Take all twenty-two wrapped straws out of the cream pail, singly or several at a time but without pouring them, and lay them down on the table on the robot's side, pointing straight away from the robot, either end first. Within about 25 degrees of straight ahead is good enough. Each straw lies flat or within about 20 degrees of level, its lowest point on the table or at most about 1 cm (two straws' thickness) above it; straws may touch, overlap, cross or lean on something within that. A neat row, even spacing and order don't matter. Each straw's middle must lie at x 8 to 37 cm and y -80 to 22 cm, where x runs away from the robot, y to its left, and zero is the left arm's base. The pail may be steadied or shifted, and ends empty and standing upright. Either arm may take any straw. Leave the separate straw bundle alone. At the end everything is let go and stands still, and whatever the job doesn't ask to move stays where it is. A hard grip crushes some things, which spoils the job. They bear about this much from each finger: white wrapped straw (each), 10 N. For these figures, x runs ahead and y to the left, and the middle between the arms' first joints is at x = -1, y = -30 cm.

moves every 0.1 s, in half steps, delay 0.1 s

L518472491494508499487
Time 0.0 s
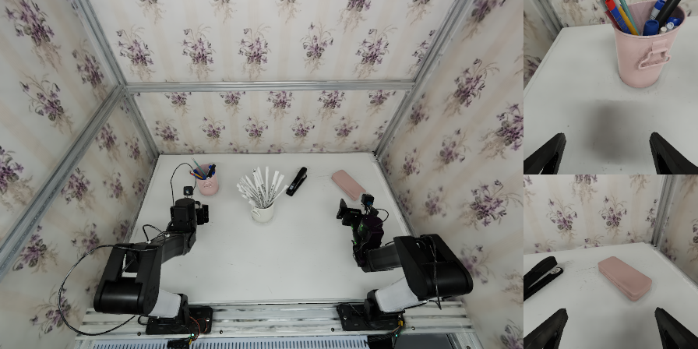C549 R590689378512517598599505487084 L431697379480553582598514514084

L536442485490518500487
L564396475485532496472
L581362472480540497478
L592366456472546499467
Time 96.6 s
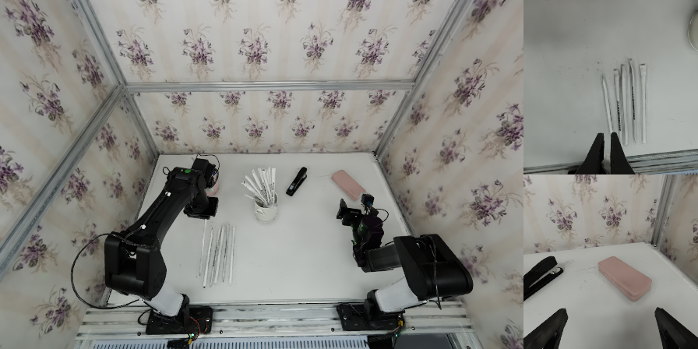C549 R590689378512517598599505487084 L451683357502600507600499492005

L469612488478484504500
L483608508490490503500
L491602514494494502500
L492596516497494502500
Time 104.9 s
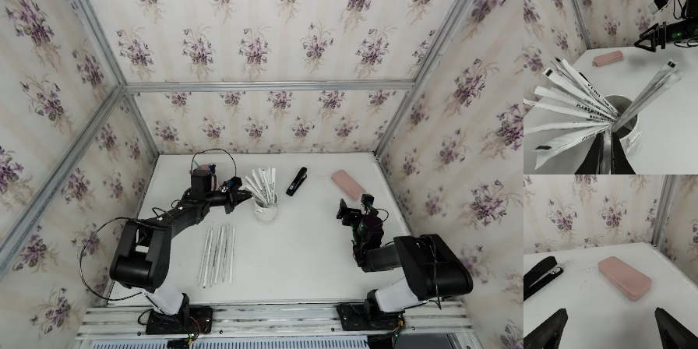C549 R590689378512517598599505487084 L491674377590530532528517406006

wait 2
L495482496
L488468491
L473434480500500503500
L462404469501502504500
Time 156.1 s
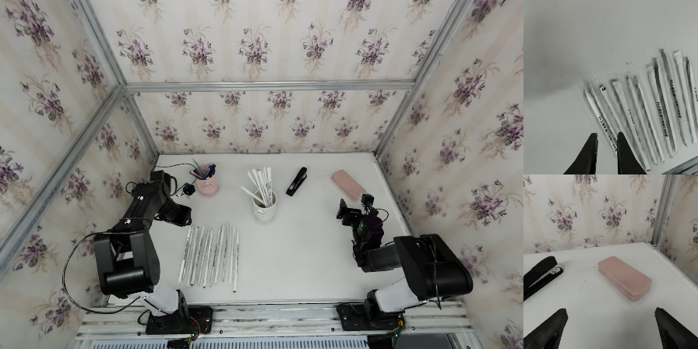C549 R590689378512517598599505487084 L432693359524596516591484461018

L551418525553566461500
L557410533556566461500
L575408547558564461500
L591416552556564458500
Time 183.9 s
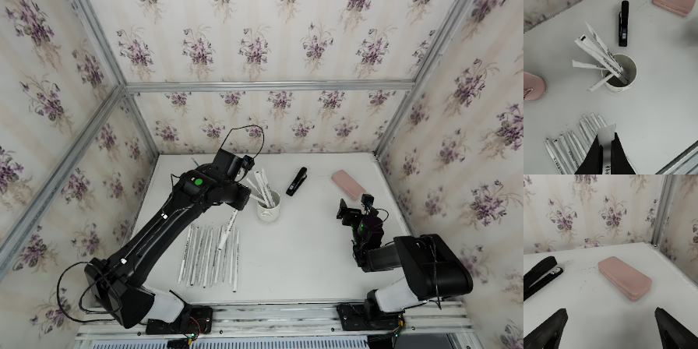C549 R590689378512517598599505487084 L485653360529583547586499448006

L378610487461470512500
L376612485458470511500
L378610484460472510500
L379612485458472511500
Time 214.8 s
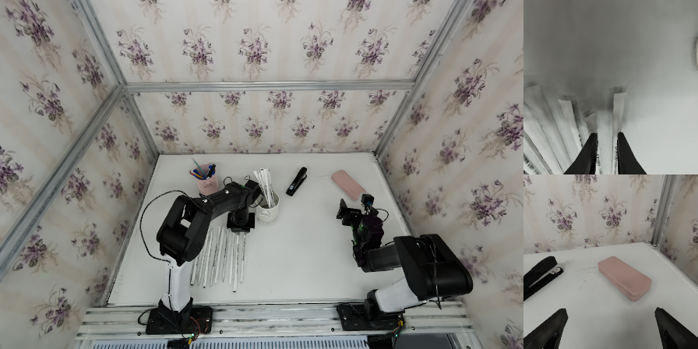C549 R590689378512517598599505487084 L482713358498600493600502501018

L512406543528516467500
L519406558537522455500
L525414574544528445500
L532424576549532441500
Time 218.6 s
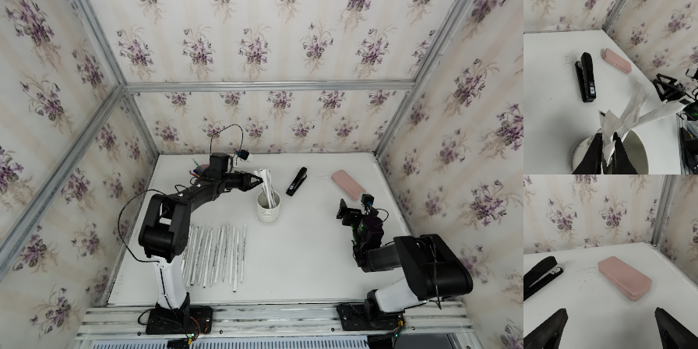C549 R590689378512517598599505487084 L502677396588536530546442433008

L504494509
L503496508
L504498505
hold
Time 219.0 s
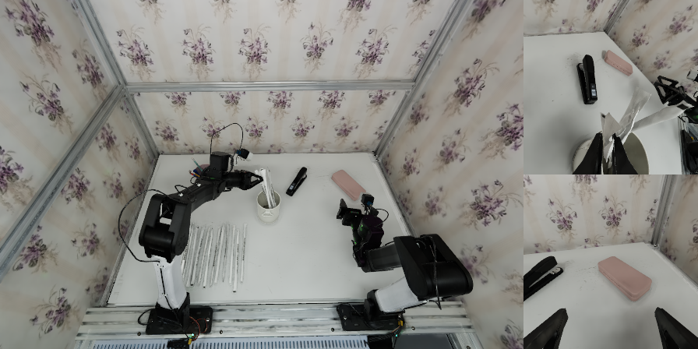C549 R590689378512517598599505487084 L502676398588536532548443433008

hold
hold
L499502498500500500508
L499500498500500500508
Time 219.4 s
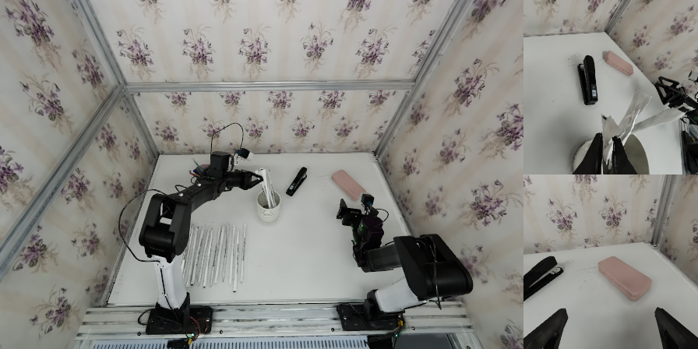C549 R590689378512517598599505487084 L502676398588536532548443434010

L500500497500500500496
L500500497500500500492
hold
hold
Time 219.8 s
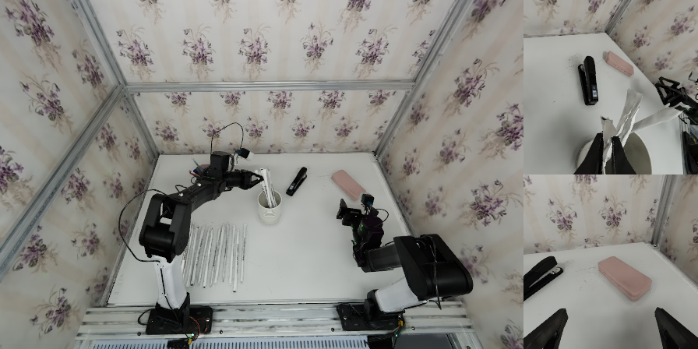C549 R590689378512517598599505487084 L502676398587536532548443433007

hold
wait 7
L494488502
L488472507
L477442520502500503500
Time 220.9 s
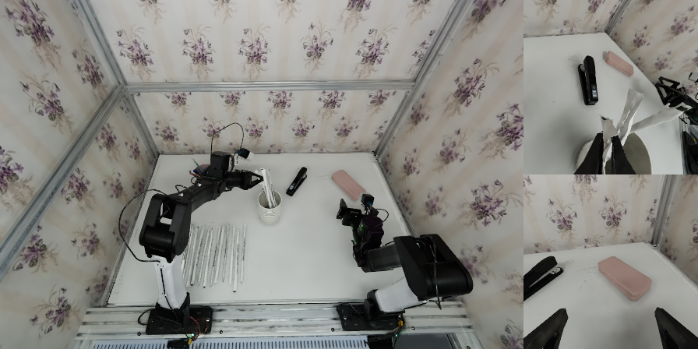C549 R590689378512517598599505487084 L502676398587536532548443434006

L472410529504502505500
L465376534512502509500
L465366526513502510500
L479370498512502516500
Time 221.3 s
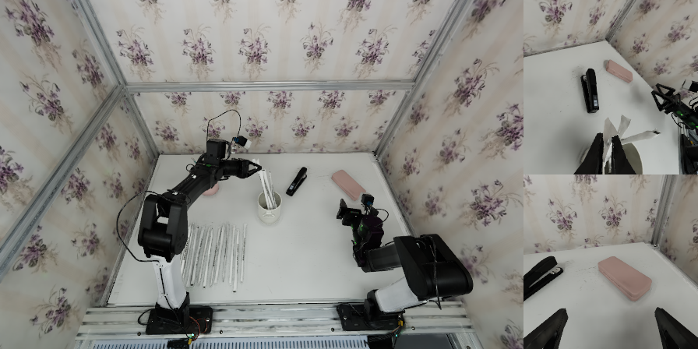C549 R590689378512517598599505487084 L499662403586537534550447432006

L493374478513502520500
L503374460514502525500
L509364448518500527500
L501376422517498530500
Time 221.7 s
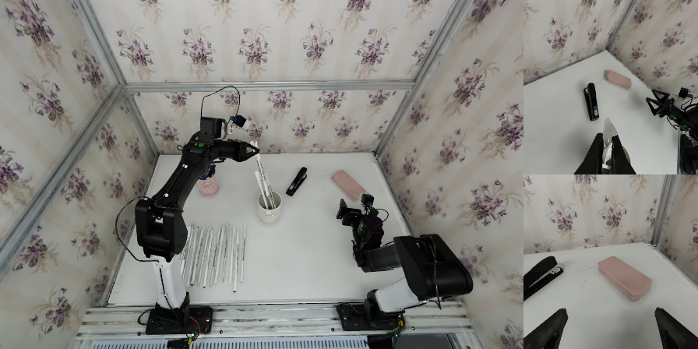C549 R590689378512517598599505487084 L498641404584541537553457427006

L487400402514496532500
L461444374505490536500
L446468361502486539500
L448516359496480545500
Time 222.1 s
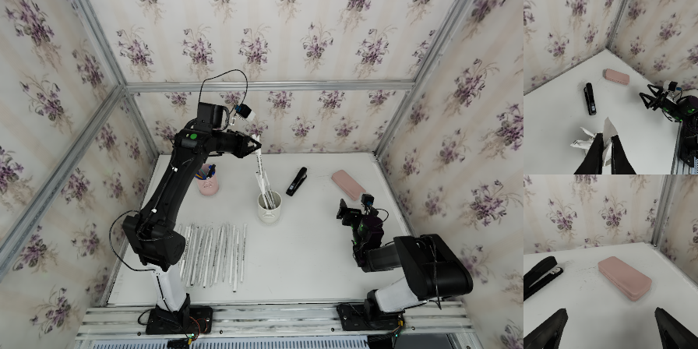C549 R590689378512517598599505487084 L498626389577549541559470425006

L456552368493478550500
L472600396490472557500
L480628423491468562500
L480622450493466558500
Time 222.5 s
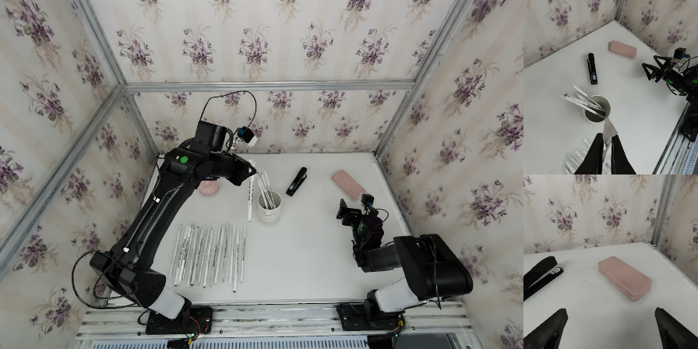C549 R590689378512517598599505487084 L496634366561567543569483430006

L477596470497466550500
L472544493506472531500
L471508504508478517500
L474486509510484507500
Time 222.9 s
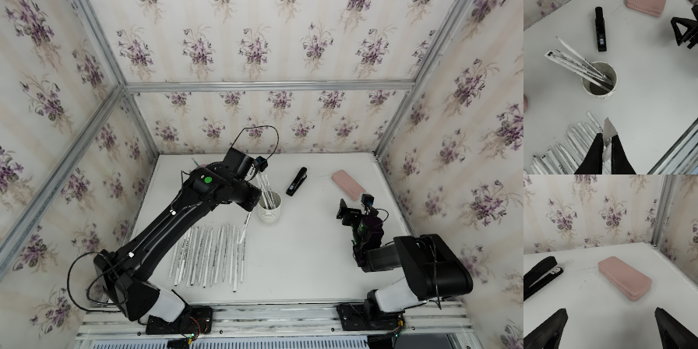C549 R590689378512517598599505487084 L496651358539582543577497436006

L480480507510488503500
L484482505507492500500
L485484504504494499500
L490488503
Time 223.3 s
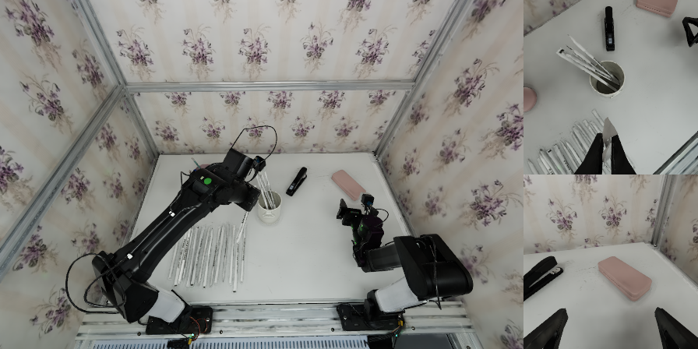C549 R590689378512517598599505487084 L494650359535581547580500440006

L494492502
L497496502
L497496502
L498496501
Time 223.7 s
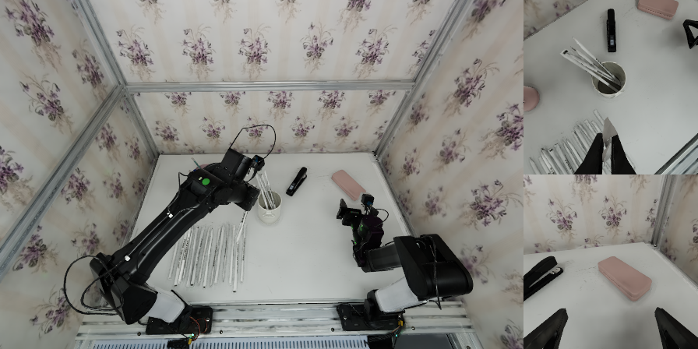C549 R590689378512517598599505487084 L494649359535581548580500441006

L500496500
L502496499
L503496500
hold
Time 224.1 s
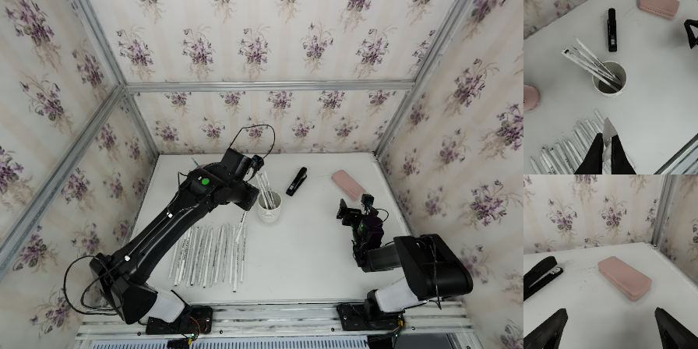C549 R590689378512517598599505487084 L493649359535581548581500441006

hold
hold
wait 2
L470516497492494503500
L440532493486486505500
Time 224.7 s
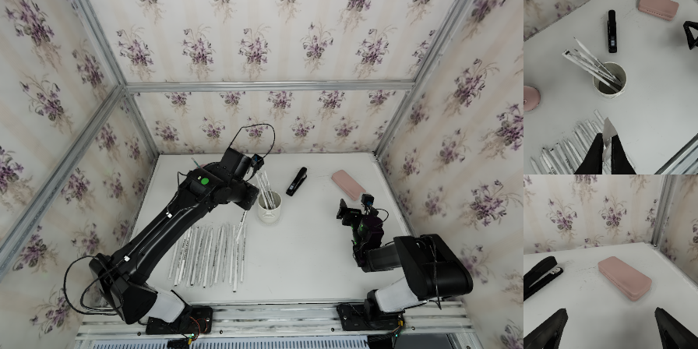C549 R590689378512517598599505487084 L493649359535581548581500441006

L398554487474478509500
L373574477466474511500
L361584471461472512500
L362590466457474512500
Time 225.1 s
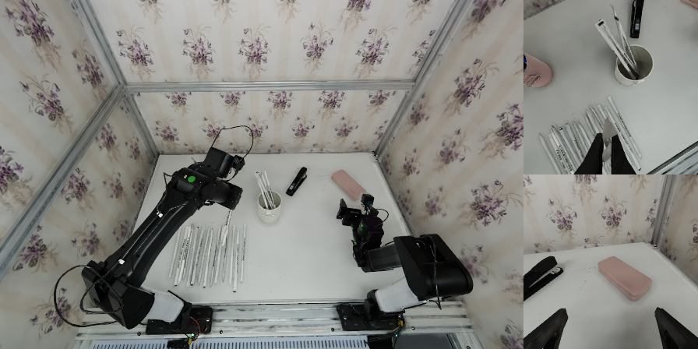C549 R590689378512517598599505487084 L476655360524586545589498455006

L365590463456476511500
L368586461457478510500
L368590461456480511500
L371594461453480510500
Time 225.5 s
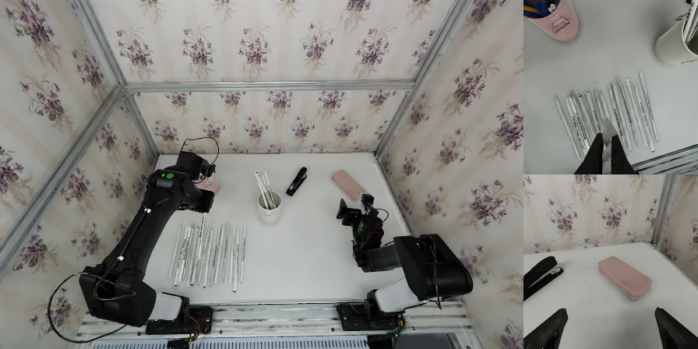C549 R590689378512517598599505487084 L452665358511594532597497475006

L371598464452480509500
L370598462452480509500
L377596462453482507500
L384596465456484508500
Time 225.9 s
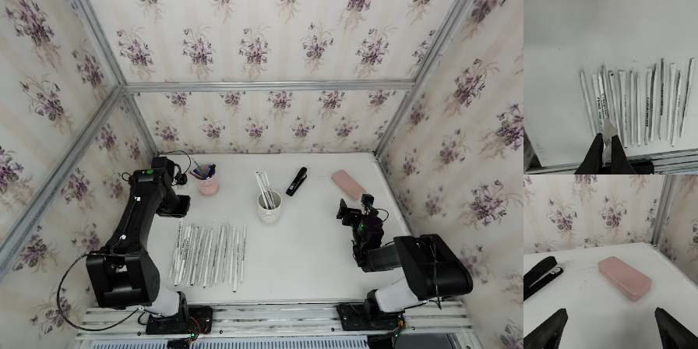C549 R590689378512517598599505487084 L429677356504599514600497493006

L418602474464490505500
L444606485471496504500
L476612501482502503500
L491614514488504501500
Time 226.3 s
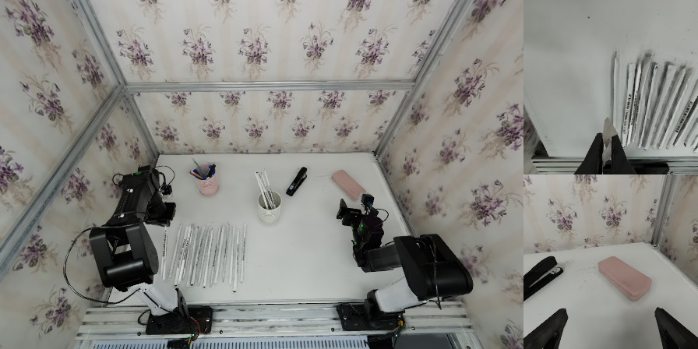C549 R590689378512517598599505487084 L415691354500600499600500504006

L498610517493506500500
L499604518496504501500
L503586510497504500507
L506572505
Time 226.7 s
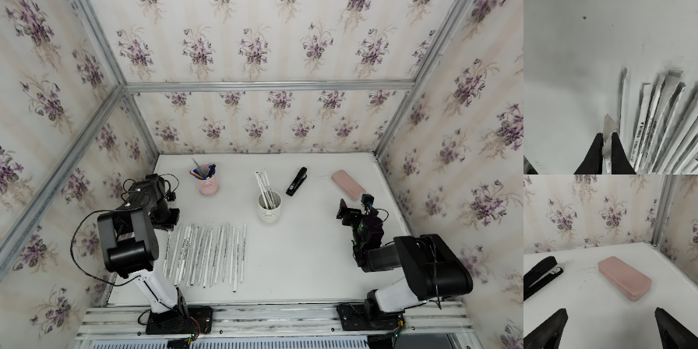C549 R590689378512517598599505487084 L413706357499600496600501503007

L508550501498504497514
L510536497496504498511
L511526492495504496506
L512524483492504496500
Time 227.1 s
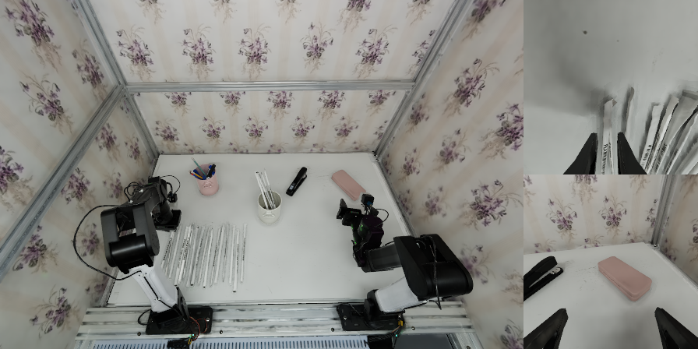C549 R590689378512517598599505487084 L412711360497600499600503503018

L514524479489504496500
L515524476489504496500
L514520479489504496500
L509514486493502498500
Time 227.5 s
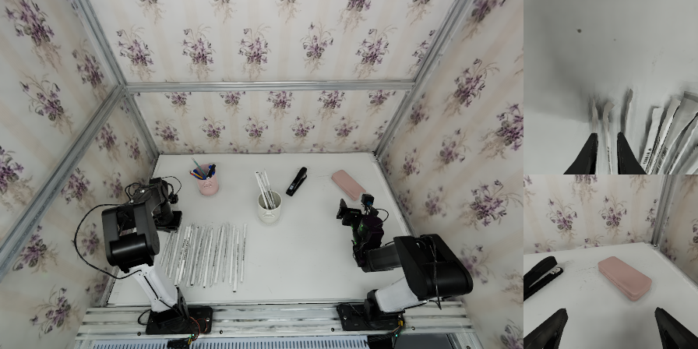C549 R590689378512517598599505487084 L413713359498600497600502503018

L504504492
L502500493
L502500496
hold
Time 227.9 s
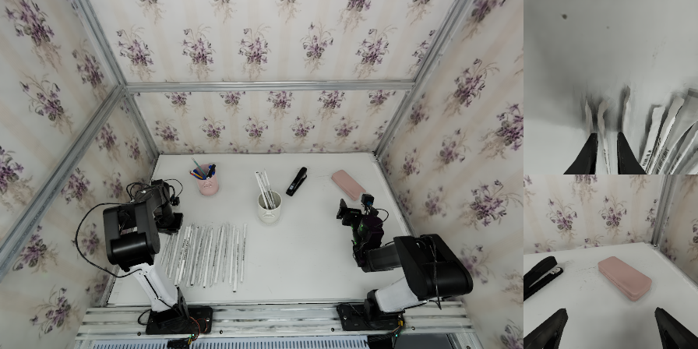C549 R590689378512517598599505487084 L413714358499600495600502502018

hold
L503476500
L504456499500502497500
L519428508510502490500
L531402524522504486500
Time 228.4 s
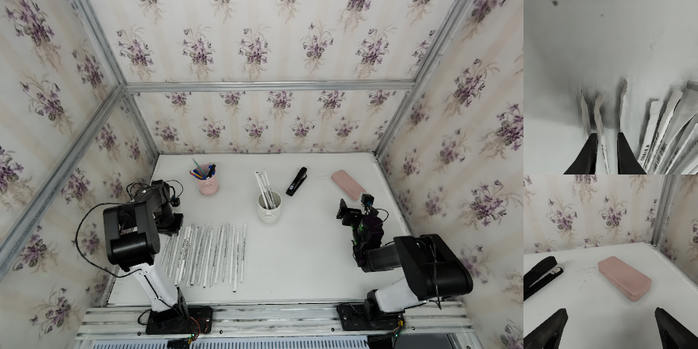C549 R590689378512517598599505487084 L414713356500600493600500501018

L558390537538504474500
L581392545548506464500
L599400549554508455500
L607408550555510449500
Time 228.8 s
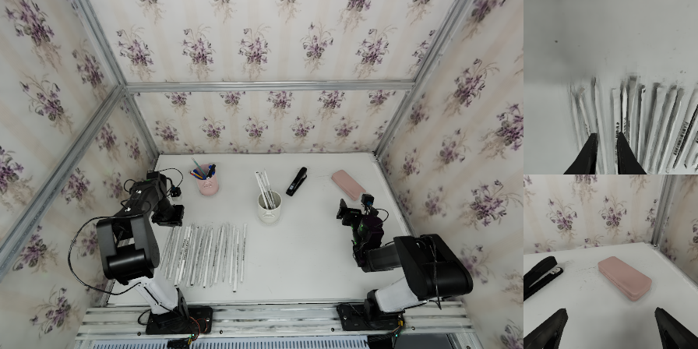C549 R590689378512517598599505487084 L422699361512599509599488498018

L612414553558508447500
L614412559559508446500
L621414569562506446500
L627414577562506446500
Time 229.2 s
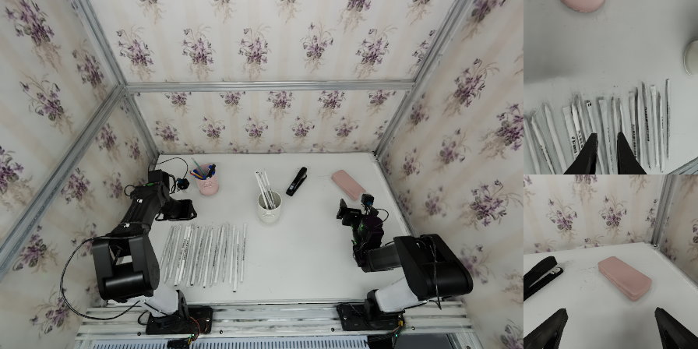C549 R590689378512517598599505487084 L439689365536588530593466487018

L635424581560504450500
L639426589560504450500
L639424593561502452507
L637416597563500451507
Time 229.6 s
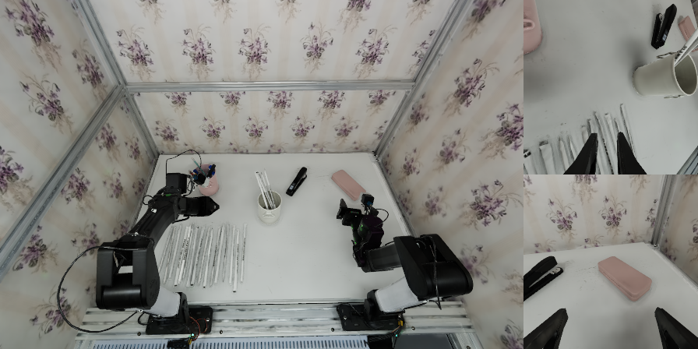C549 R590689378512517598599505487084 L461686372556570544583450474019

L634412600564498452506
L631414599561498452500
L609420589555496457500
L586418578551494462500
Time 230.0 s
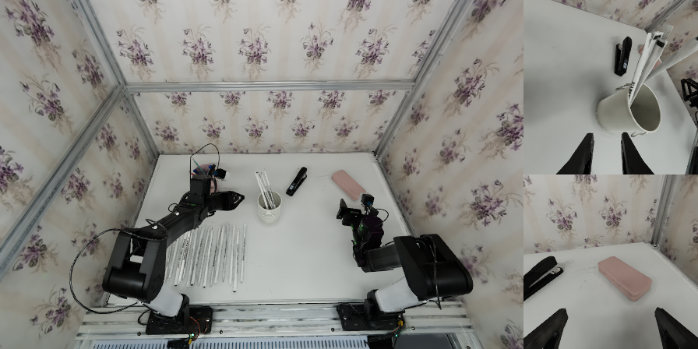C549 R590689378512517598599505487084 L484683381570548553571441460026

L545420561543492470500
L518428544534492479500
L501438532526492485500
L498450524520492490500
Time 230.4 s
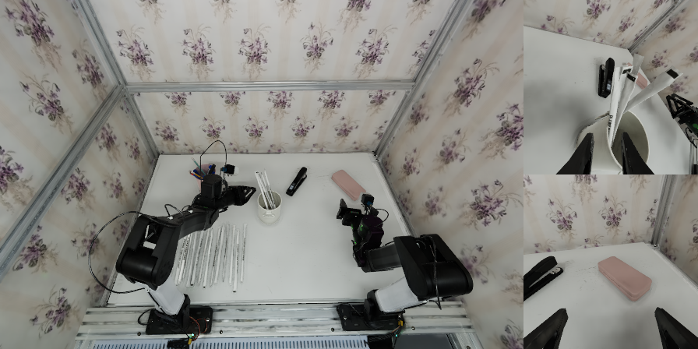C549 R590689378512517598599505487084 L492678387574533559564439453026

L497460520517494492500
L498466517514494495500
L498470514512496496500
L497476510510496497500
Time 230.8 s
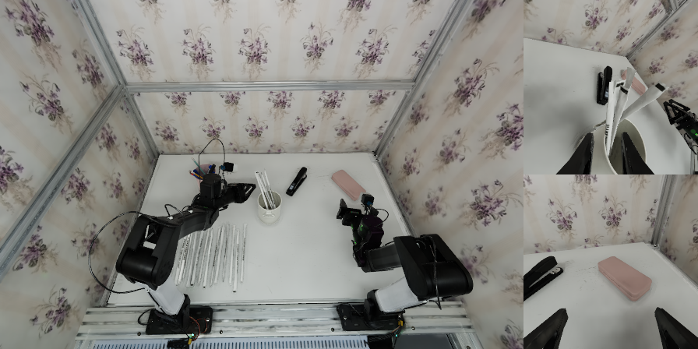C549 R590689378512517598599505487084 L492676389573529561564440452026

L498480507508498497500
L498486504
L500492503
hold
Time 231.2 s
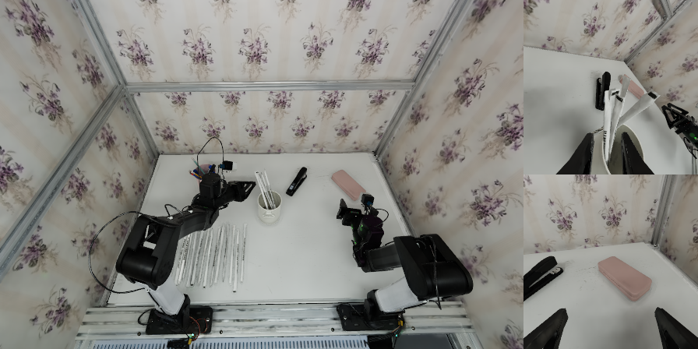C549 R590689378512517598599505487084 L492673390573526563563440450026

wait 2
L509502508
L519506516
L530510530
L543514538
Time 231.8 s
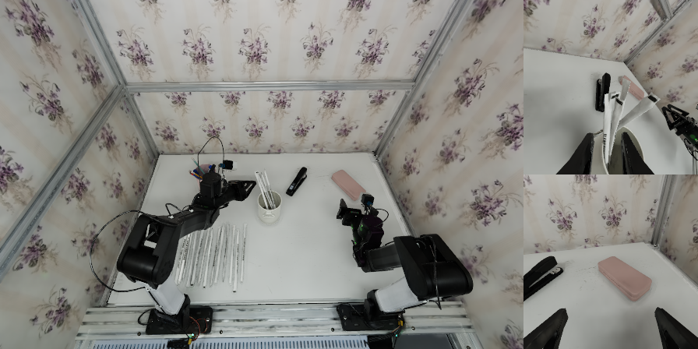C549 R590689378512517598599505487084 L493673391573525563563441450026

L542516536
L537512532
L523508520501500502483
L512504513501500502483
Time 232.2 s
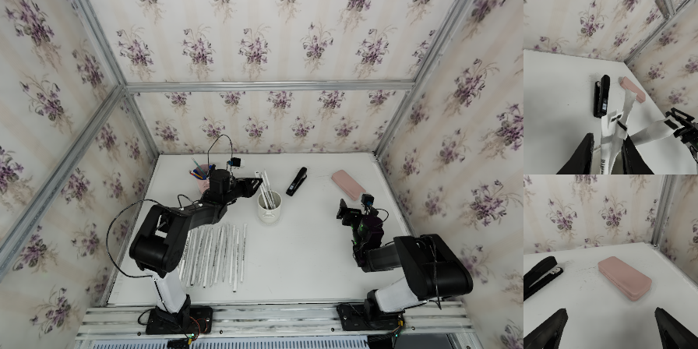C549 R590689378512517598599505487084 L499675396574525562563441450022

L505504506500498500491
L504506505
L505508504
L505508504
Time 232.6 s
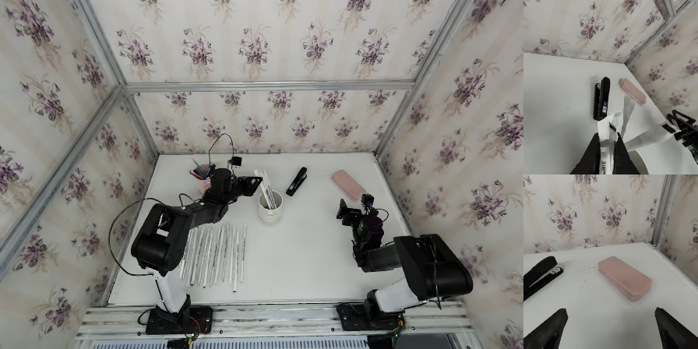C549 R590689378512517598599505487084 L500675397573525563563441450011

L505508504
L504506502
L500506500
L500506500
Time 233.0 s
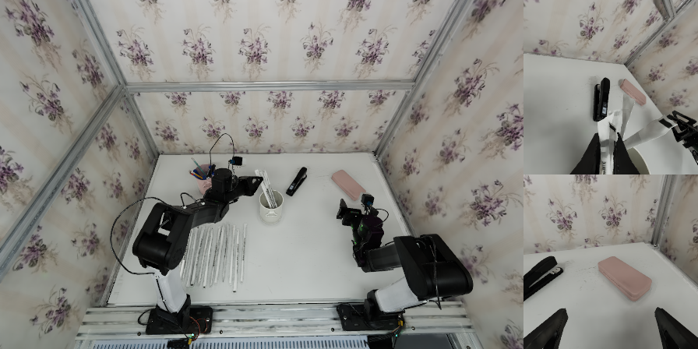C549 R590689378512517598599505487084 L501675398573524563563441450011

L499506498
L499506498
L499506498
L499506498
L499504498
L499504498
L500504497
L500504497
L499504498
L495490504
L490476510500502503500
L480446523501502504500
L474416532506502505500
L467382532513502508500
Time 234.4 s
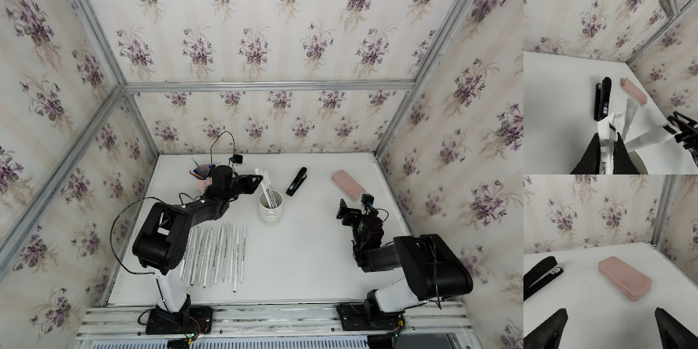C549 R590689378512517598599505487084 L500674400573528563564440452011

L469362526518502511500
L483344500524504515500
L498334481528504517500
L508334461528504521500
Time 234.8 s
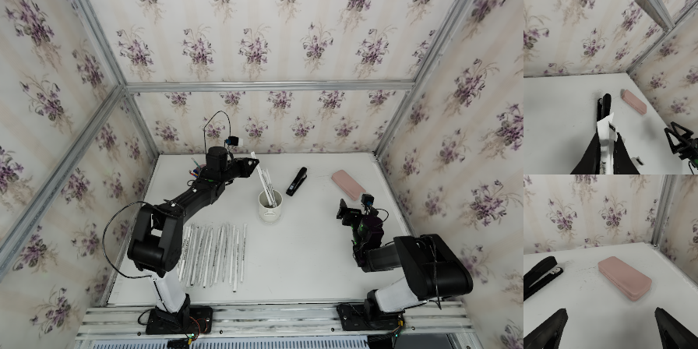C549 R590689378512517598599505487084 L497656406571527565567446449011

L514338455531502524500
L515368436524504532500
L509400426516502538500
L491462404501502549500
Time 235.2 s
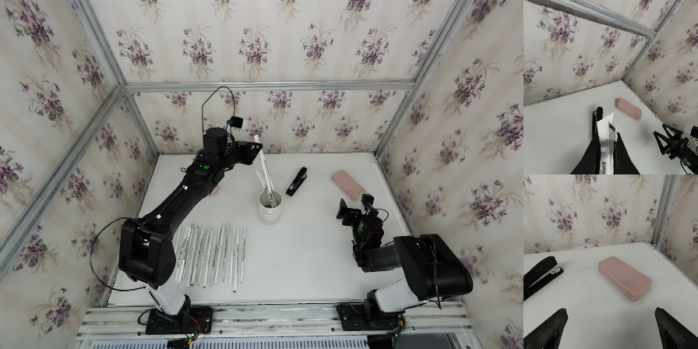C549 R590689378512517598599505487084 L500633400571526566570460441011

L479510388489502558500
L470552373479502566500
L467570365473502570500
L463574363473504570500
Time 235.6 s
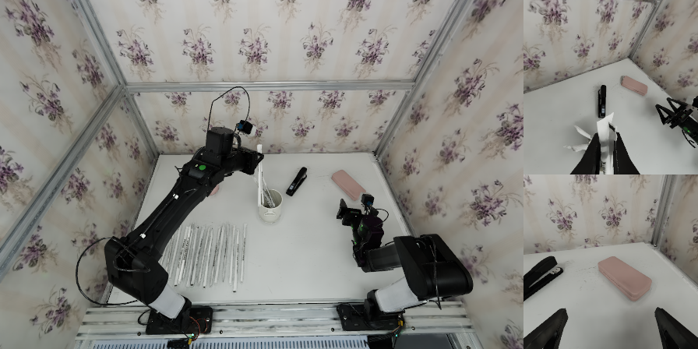C549 R590689378512517598599505487084 L501635385563548562577476441011

L457574365473504570500
L454558385477502562500
L454544402482500553500
L459518438492498536500
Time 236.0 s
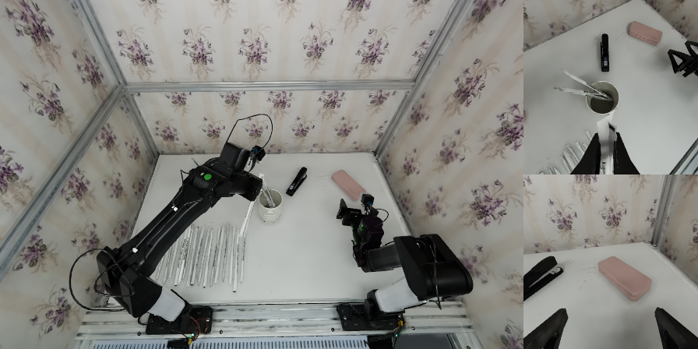C549 R590689378512517598599505487084 L499648365545575549580492440011

L465498466500498520500
L472482486506498508500
L481474492508500501500
L485472494509500498500
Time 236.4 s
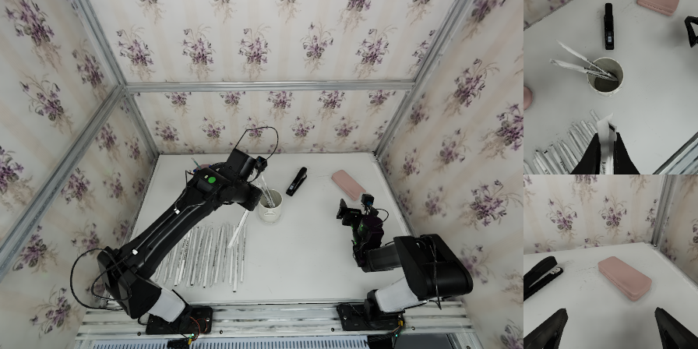C549 R590689378512517598599505487084 L496652360535582545580498441011

L488472494507500500500
L491478494507500500500
L496486498
L498494501
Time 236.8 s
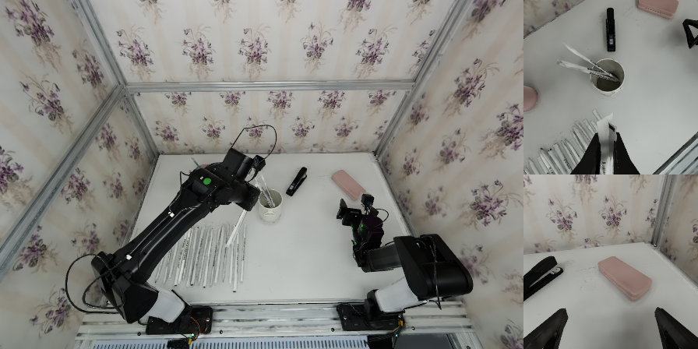C549 R590689378512517598599505487084 L494649359535581547580500441011

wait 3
L474518499494494502500
L446536501487488502500
L408564497478482507500
L383588490469478508500
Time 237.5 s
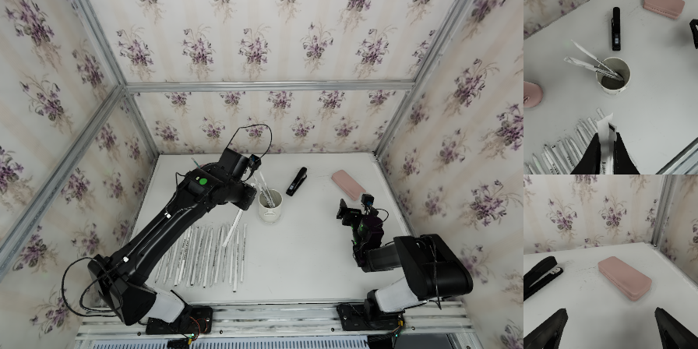C549 R590689378512517598599505487084 L489651360532582548583501444010

L376598485464478509500
L378600481463478508500
L382600479463478508500
L382600479465480506500
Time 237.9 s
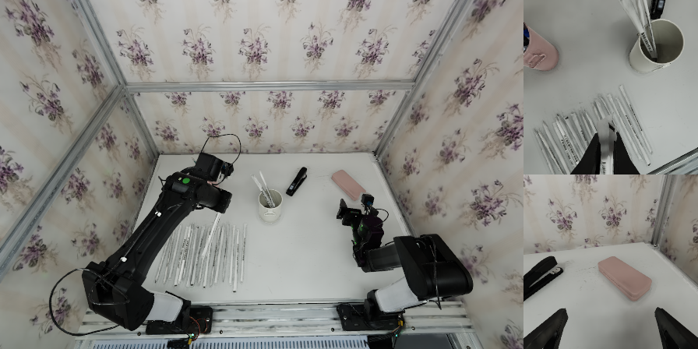C549 R590689378512517598599505487084 L467664361519590540592499460010

L380598477464480505500
L382600479462480506500
L384606479459480506500
L386610478458480504500
